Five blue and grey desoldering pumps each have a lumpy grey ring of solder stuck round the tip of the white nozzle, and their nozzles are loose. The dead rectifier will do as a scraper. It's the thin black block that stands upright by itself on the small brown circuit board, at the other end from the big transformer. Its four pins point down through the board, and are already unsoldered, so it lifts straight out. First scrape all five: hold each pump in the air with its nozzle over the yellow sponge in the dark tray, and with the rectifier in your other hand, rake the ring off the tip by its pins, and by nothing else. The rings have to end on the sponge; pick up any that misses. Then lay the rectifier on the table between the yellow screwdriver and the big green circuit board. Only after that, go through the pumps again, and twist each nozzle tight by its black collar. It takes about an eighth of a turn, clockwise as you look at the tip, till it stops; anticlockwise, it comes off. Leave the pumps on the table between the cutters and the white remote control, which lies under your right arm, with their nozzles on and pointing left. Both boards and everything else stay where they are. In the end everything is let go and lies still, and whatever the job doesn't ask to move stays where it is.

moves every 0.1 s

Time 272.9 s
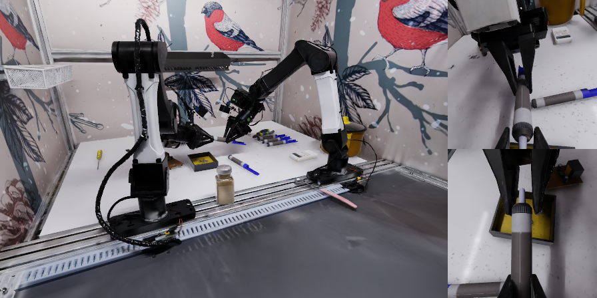C521 R500579467437566459447502585018 L488574460579533551546521414031

L500500499500500500517
R501502505 L500501498
R502503507503502499490 L500502498
R502503507503502499490 L500502497
R506503510503502499490 L500502497
R511503511503502499490 L500502497
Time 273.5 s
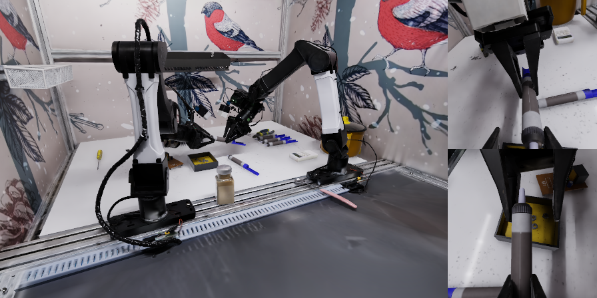C521 R500579466437565457446502584018 L488574460579533551546522414040

R522503516504502498490 L499500496
R532503520504502497490 L497499495497500499500
R540502522505502496490 L497498494496500498500
R543499521505501496490 L497496493495500497500
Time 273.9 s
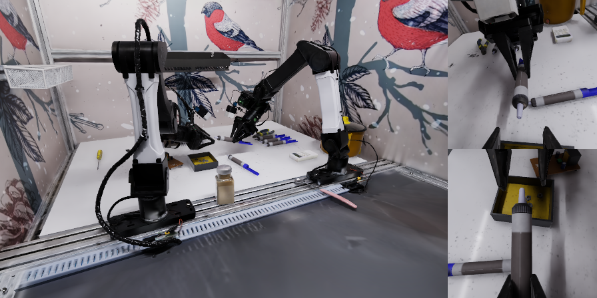C521 R509581473437567461450503586018 L488575459579534550546519414040

R543499518506500496490 L497493494495499496500
R544501516505499495490 L496491495493498494500
R545502515505499494490 L497491495492497492500
R545503514505499493490 L497492496490497492500
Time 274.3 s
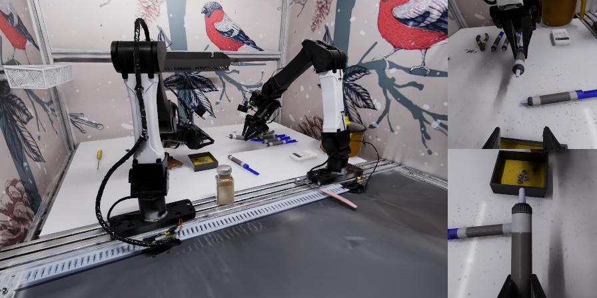C521 R521581480438570465452502588018 L487575459580535550549511414040

R546502514505500493490 L498492496489496491500
R547502514505500493490 L499492496488496490500
R546502513504499493490 L499491497488495490500
R547503513504499492490 L499492498488495490500
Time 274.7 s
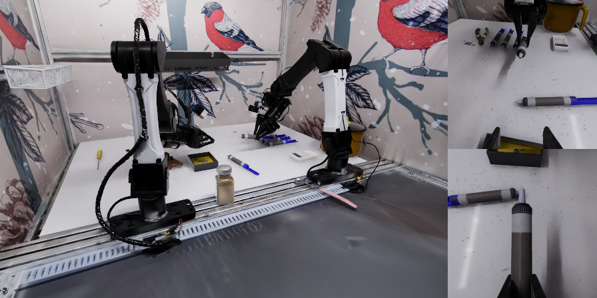C521 R534583486441575470455501590018 L487575458580534549553496416040

R547502513504499492490 L498492498487495490500
R545501514504499492490 L498492498488495490500
R545501516504499492490 L498492498488495490500
R545500517504499492490 L499492498489495490500
